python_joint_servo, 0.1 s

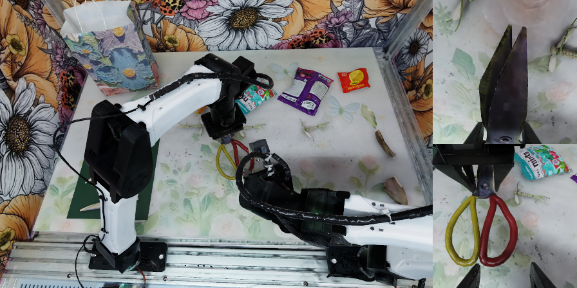R joints 73 77 43 -17 39 37, 199 -27 127, 75 27 -61, 35 -93 2, 46. L joints -37 120 103 -74 2 -61, 314 53 94, -3 -1 -100, 40 -92 0, 36. Camera -20 30 702, 45 7 -89, 3 -100 -6
right.servo_j([1.270, 1.352, 0.747, -0.293, 0.674, 0.649])
right.gripper.move(0.046)
left.servo_j([-0.650, 2.093, 1.799, -1.291, 0.033, -1.069])
left.gripper.move(0.036)

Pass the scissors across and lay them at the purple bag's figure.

right.servo_j([1.277, 1.398, 0.761, -0.229, 0.711, 0.653])
left.servo_j([-0.664, 2.125, 1.850, -1.323, 0.045, -1.087])
left.gripper.move(0.000)
